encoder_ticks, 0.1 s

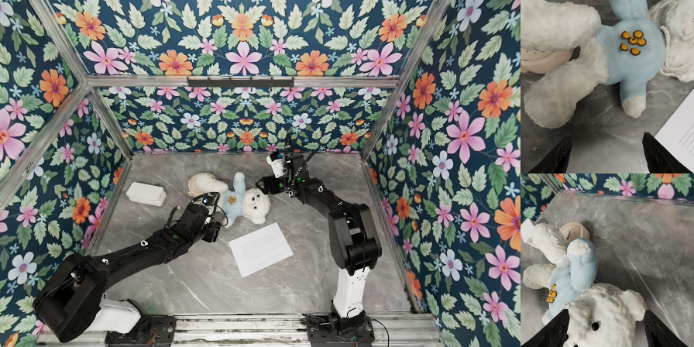R joints 17 111 77 -8 -29 6, 472 -81 140, 48 65 -60, 52 -75 -40, 73. L joints -35 83 40 -4 -12 -9, 325 121 100, 66 -22 -72, -34 -94 -4, 69. Camera -99 -50 935, 61 -1 -79, -1 -100 1
2242,3310,2928,1953,1719,2115,73,1648,2990,2507,2000,1916,1944,69

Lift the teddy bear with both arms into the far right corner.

2254,3361,3010,1889,1668,2096,72,1625,3016,2549,1966,1928,1928,69
